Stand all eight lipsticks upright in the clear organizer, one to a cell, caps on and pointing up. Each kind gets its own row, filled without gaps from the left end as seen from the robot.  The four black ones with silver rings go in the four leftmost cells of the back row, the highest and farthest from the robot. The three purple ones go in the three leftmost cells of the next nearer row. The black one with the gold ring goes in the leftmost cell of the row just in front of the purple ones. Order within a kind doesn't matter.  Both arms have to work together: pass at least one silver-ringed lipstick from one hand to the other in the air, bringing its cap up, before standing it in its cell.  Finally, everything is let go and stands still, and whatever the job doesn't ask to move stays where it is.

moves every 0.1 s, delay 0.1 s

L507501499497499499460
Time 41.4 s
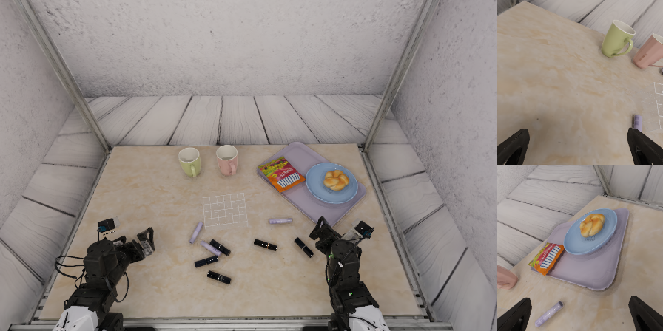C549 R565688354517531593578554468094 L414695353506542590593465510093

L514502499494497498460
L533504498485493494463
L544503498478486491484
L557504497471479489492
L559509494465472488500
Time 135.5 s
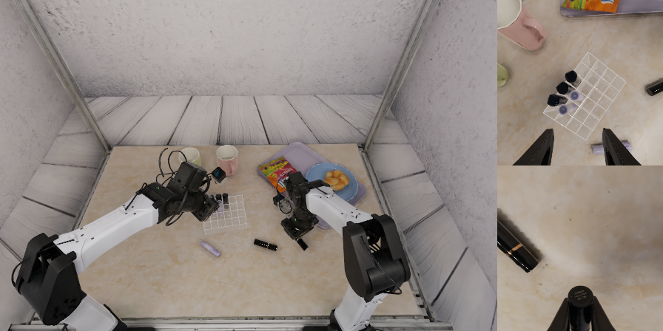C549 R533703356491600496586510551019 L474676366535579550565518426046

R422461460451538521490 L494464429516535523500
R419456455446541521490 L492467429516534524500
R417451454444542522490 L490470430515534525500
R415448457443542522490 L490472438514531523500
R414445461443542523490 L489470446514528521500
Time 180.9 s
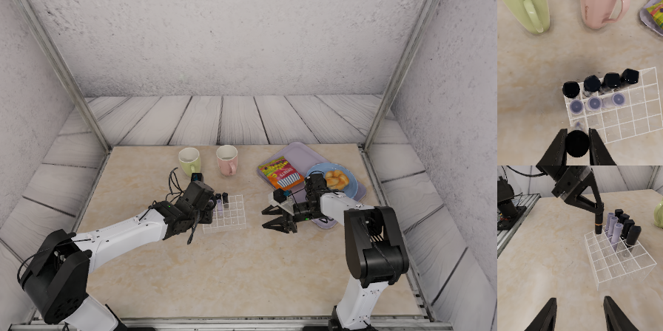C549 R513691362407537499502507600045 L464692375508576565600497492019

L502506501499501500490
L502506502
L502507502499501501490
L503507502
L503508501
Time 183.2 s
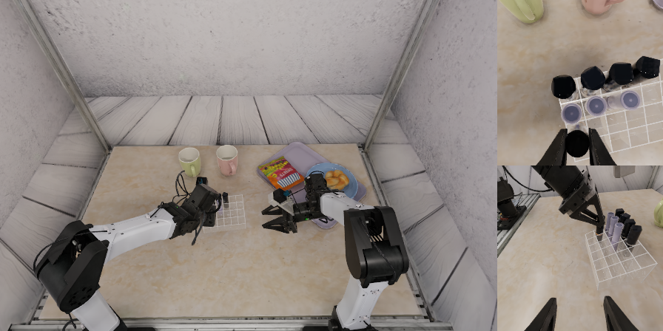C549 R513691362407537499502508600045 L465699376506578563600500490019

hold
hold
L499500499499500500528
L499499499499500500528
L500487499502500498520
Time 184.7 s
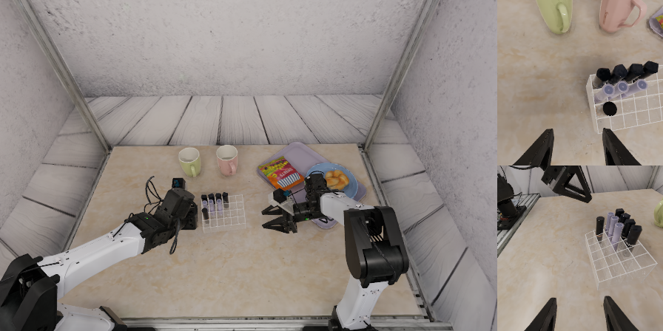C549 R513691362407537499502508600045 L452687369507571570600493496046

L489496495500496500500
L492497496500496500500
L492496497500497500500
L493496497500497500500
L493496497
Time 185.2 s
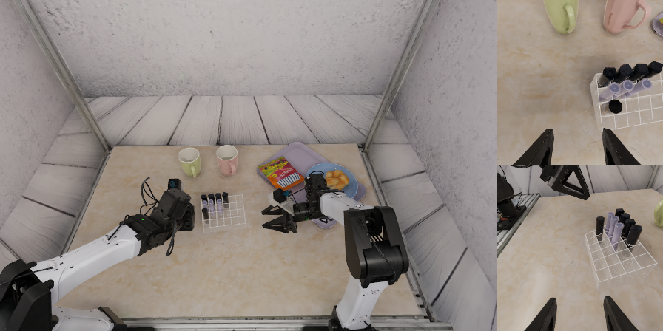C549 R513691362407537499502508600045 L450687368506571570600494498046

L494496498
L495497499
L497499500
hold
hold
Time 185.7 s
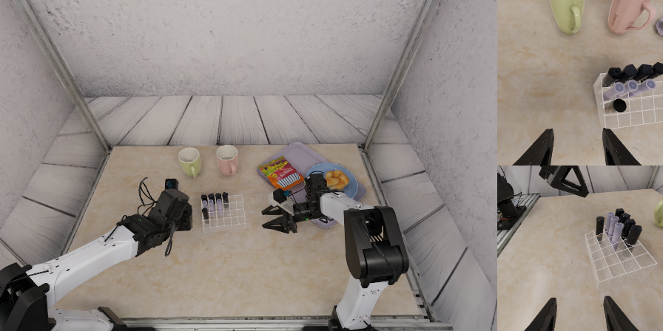C549 R513691362407537499502508600045 L449686368505571570600494500046

hold
hold
hold
hold
hold
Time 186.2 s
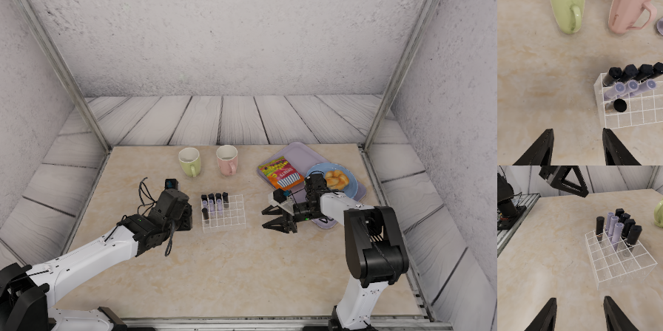C549 R513691362407537499502508600045 L449686368504571570600494500046

hold
hold
hold
hold
hold
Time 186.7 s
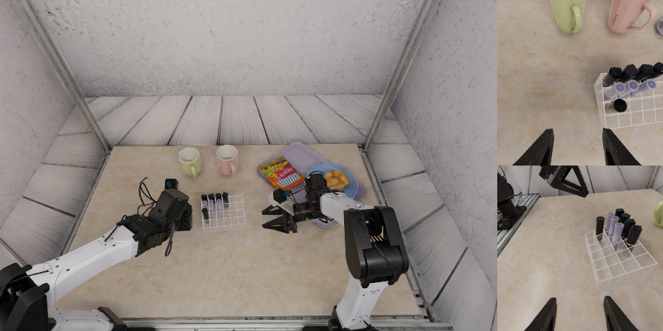C549 R513691362407537499502508600046 L449686368504571570600494500046

hold
hold
hold
hold
hold
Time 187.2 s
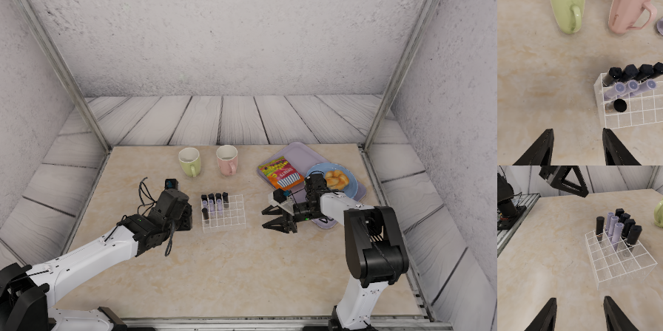C549 R513691362407537499502508600046 L449686368504571570600494500046

done
